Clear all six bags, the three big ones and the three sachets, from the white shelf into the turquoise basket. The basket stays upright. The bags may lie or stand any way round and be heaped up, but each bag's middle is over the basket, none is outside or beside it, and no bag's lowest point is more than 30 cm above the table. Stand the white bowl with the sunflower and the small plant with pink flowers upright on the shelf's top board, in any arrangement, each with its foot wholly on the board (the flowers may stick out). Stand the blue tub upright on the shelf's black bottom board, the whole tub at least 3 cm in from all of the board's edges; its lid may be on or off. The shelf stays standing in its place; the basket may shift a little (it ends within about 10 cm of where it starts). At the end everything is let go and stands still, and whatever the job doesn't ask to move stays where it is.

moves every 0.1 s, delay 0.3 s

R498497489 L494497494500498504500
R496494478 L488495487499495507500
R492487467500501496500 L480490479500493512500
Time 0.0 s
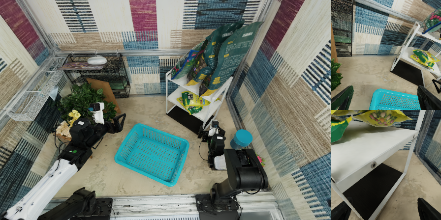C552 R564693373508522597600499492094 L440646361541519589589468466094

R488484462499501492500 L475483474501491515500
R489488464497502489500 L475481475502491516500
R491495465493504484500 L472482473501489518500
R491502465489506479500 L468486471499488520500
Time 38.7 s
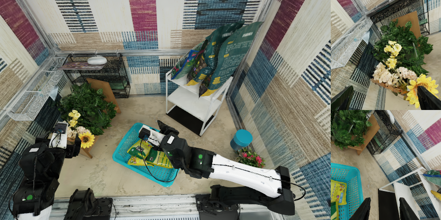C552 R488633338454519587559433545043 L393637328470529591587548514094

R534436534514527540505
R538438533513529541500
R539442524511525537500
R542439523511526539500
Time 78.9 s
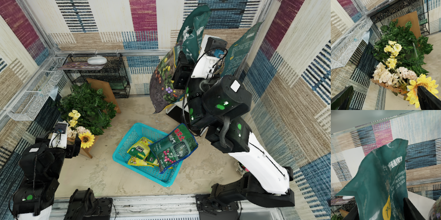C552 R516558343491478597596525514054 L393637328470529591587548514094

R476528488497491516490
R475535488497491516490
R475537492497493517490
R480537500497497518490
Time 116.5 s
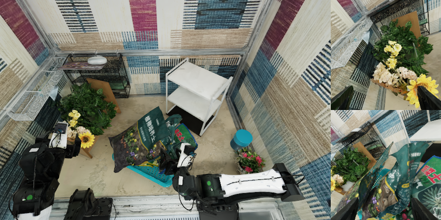C552 R506656321465517592585547523077 L393637328469529591587548514094

R530485511498504497507 L492500509499480498500
R529485511498503497500 L492498510500479498500
R528484510498502498500 L490498508500477498500
R527485510498501498500 L488497507500475498500
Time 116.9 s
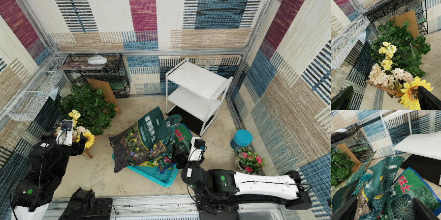C552 R521653326478520596593532515083 L397638332467532589587548515094

R526484510499501499500 L490497507501476498500
R510486506499498504500 L491497503501482499500
R509486504499498506507 L491498501501482499500
R513486504500499507507 L493498502501482499500
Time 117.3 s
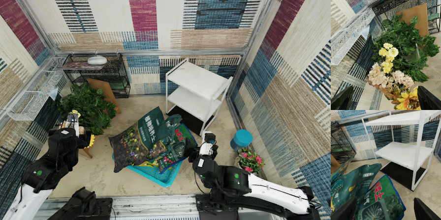C552 R538651331495523597599513502083 L398639338452535580583546530094

R525484506501502507500 L495496505501481498500
R514483504502500510500 L496498503500485499500
R510484502502498510500 L496502502499484500500
R510486502502498510500 L496501501499484500500
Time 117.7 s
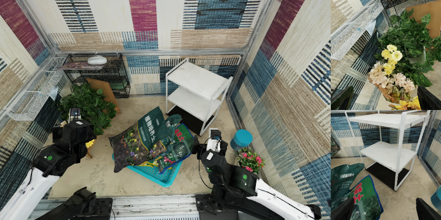C552 R548651333505526596600502494090 L398638341443536574580544540094

R523486502503503510500 L496497504500482500500
R511484502505499512500 L495499501499485501500
R506485501506497513500 L495500500499486502500
R506486501506497513500 L495499499498486502500
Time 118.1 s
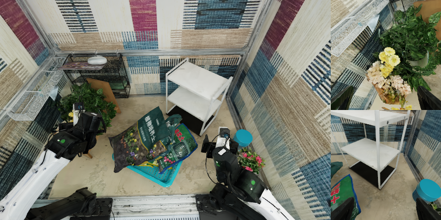C552 R562652332521531593598493480090 L399640346434540563574543551094

R518487500507501512500 L497498502498484502500
R506484503509497512500 L496499500498487503500
R501485504510494512500 L495500496498489504500
R499488506510492511500 L493498493498491504500
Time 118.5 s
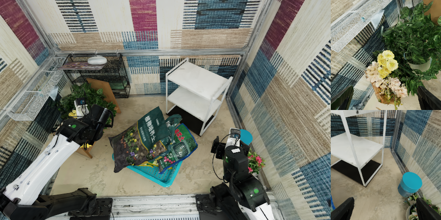C552 R575655328535536586593491466090 L400641350427543554569541560094

R512490502509498511500 L495494496498492504500
R501487507511494509500 L495495497498494505500
R499488511511491507500 L495497495497496506500
R505491513510492506500 L494497493497497506500
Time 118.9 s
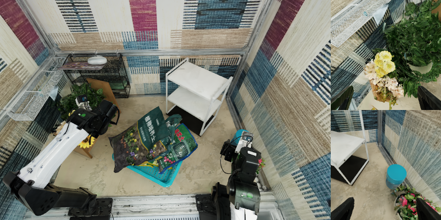C552 R585657324545540580589493454090 L401641350424544548565540565094

R521494507508500506500 L494495494497498506500
R513492511509496505500 L495495495497499506500
R512491512509495503500 L496495496497499506500
R513489511510496501500 L497496497497500506500
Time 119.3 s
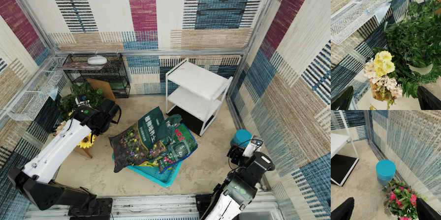C552 R592660320550544575584495447090 L400642350423545546563539567094

R518489509509499501500 L497497498498500504500
R518488510509500500500 L498498498
R516485512510499499500
R511481513512498497500
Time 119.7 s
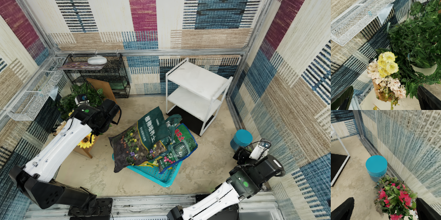C552 R598664318551549571582497443090 L399641349421542545561543567094

R511480513512498497500
R511480513512498497500
R512481513511498497500
R512481513511499497500
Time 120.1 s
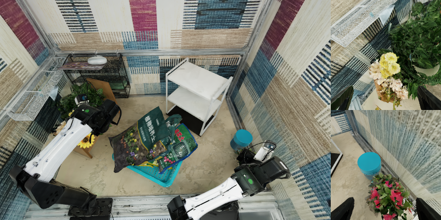C552 R601666316552551568580496441090 L399640349421541544560544566094

R512480514512499497500
R512480513512499497500
R512481512511500497500
R510481513512499497500
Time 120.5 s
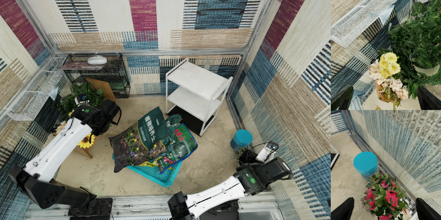C552 R604666316553552566579496439090 L399640349421541544560545566094

R507480514512498496500
R506479514512498496500
R505479515512497496500
R505479515512497496500
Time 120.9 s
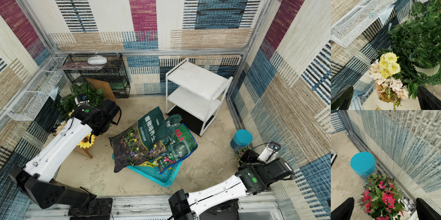C552 R605667315554553565578496438090 L399640349421541544560545566094

R505479515512497496500
R505480513511498497500
R505482511510499498500
R504485508508499498500
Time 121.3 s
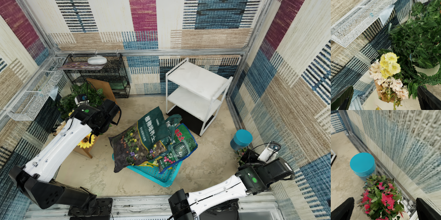C552 R606666316554551567579496439090 L399640349421541545560544566094

R504489506505500498500
R503492503503500498500
R502496501
R501498499
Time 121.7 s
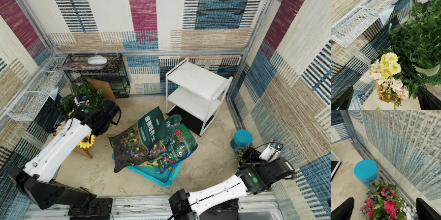C552 R606662318554546571580500439090 L399640349421541545560544566094

hold
hold
hold
R502511500501500498500 L495504503500496501500
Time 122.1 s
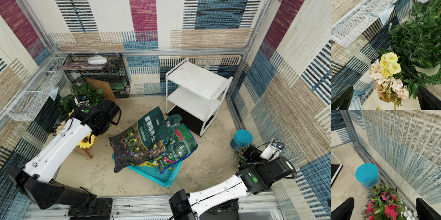C552 R607661319554544572580501440090 L399640349421541545560545566094

R504521502504499496500 L490508505501493502500
R505535505507498494500 L486511508501491503500
R506537507510498492500 L482514510501489504500
R508526508510498490500 L484512511501489505500
R508516507510498489500 L484510511502489506500
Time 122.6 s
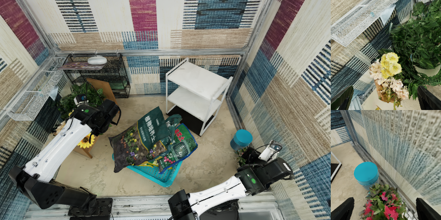C552 R607669319554542573580501440090 L397641349419541542558544568094

R508507506510498488500 L484509511503490506500
R506505505509499489500 L484506509503490505500
R504504503507499491500 L485505507503491505500
R503502503506500492500 L487504507502493505500
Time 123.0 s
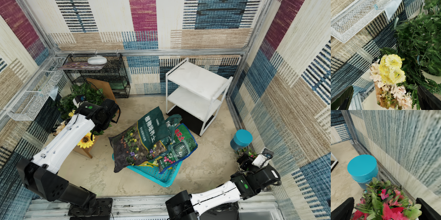C552 R608683321554534577581502442090 L392646352414539532549546574094

R502501502505500493500 L489503506502494505500
R502502501504500495500 L489501505502495505500
R502500500503500496500 L492501505501496504500
R502498501502500497500 L491503505501496504500
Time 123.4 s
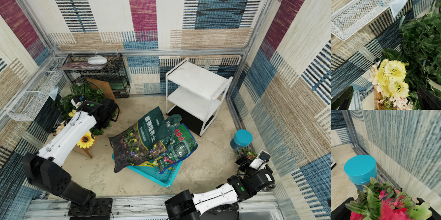C552 R609686321556527578581501442090 L390648352412538528544545577094

L491504505500496505500
L489505505500495505500
L490505505500495505500
R500502499 L493504505500496504500
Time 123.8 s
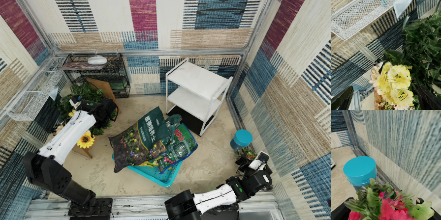C552 R610685322556524579582500442090 L388648353411537526541545579094

R500503499 L495502504500498504500
R500502499 L496501504500499504500
L496500503500499504500
L496500503500499504500
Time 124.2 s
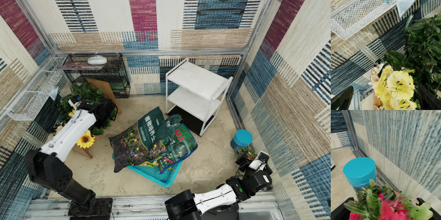C552 R610685322556524579582500442090 L387649353410536524539545581094

L496500503499499503500
L497501502
L499501502
hold
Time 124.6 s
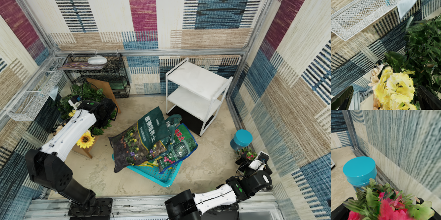C552 R609686322556524579582500442090 L386649353409534523537545581094

hold
hold
hold
R500500500500500500460 L500499500500500500460
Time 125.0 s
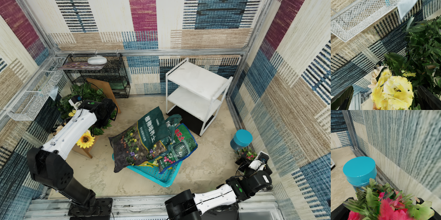C552 R610686322556524579582500442090 L385649354408533522536546581094

R500500500500500500460 L500499500500500500460
R500500500500500500460 L500499500500500500460
R500500500500500500460 L500499500500500500460
R500500500500500500460 L500499500500500499460
L500500500500500499460
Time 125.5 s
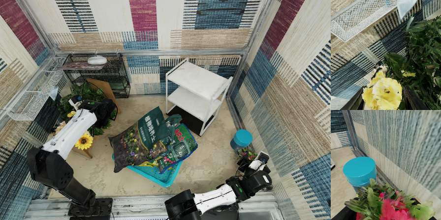C552 R610686322556523579582500442074 L385649354408533522536547581047

L501500500500500499460
L501500500500500499460
L500499500
L500500499
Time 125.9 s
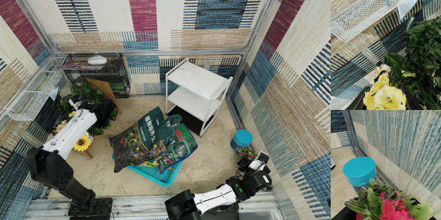C552 R610686322556523579582500442074 L385649354408533522536547581046

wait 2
R499488501 L500494496502500499490
R499476501 L499488494503500499490
R499461502 L502486491503502499490
R500448503 L505485488504504500490
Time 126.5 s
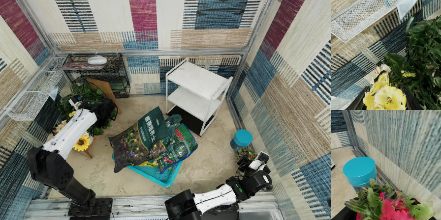C552 R609686322556523579582500442074 L385649354408533522536547581046

R499444503 L508484486504506500490
R497448503 L511486485503507501490
R496453503 L513490486502508502490
R496455503 L513493487501509503490
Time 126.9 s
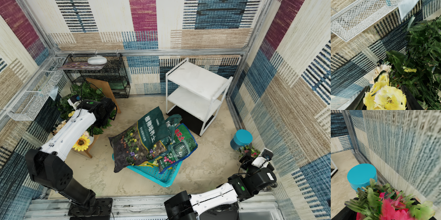C552 R609671322557522579581499442074 L387647352410535526540543581046

R497467502 L508494489501506503490
R494467503500499501490 L508493489502506503490
R490465505500498501490 L510492489502507503490
R486456507501497501490 L512493487501509503490
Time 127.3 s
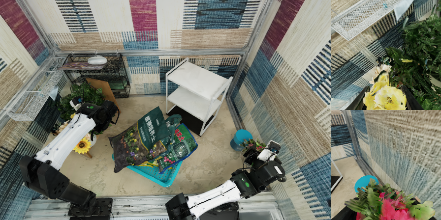C552 R608659323556522579582499442074 L391647350412535532546543578046

R489462505 L508491488502507503490
R486465505501497499490 L507490487502507503490
R482469507501497501490 L508490486502508503490
R475463510501495501490 L511490484501510503490
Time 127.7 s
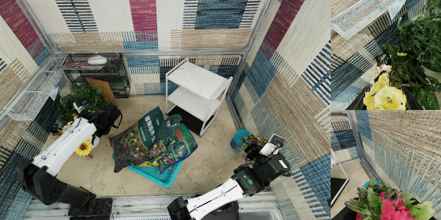C552 R604647325553522582584500445074 L396646348415536539552543574046

R482467507502497499490 L507490486501508503490
R483468505502498499490 L506487485502509503490
R482471506501498500490 L507486485502510503490
R475465509502496500490 L509484482501513504490
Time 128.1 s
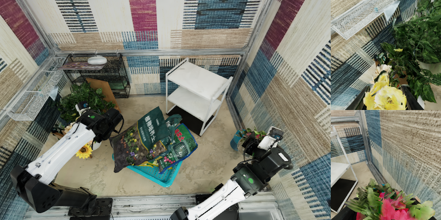C552 R597639328547521586588501452074 L400644344419536547559542569046

R482469505503498499490 L507486487502510504490
R480463506503499499490 L504473485502513504490
R475457508503498499490 L503459483501518505490
R464445514504495499490 L504447483503523505490
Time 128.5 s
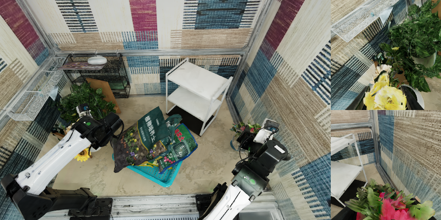C552 R588631331539521590592501460074 L403641340426536556567542562046

R467440511506497499490 L505439485505525505490
R474442509505502499490 L506442492506525506490
R479445510504504499490 L510447498505525508490
R479445511504505499490 L513450503505526509490
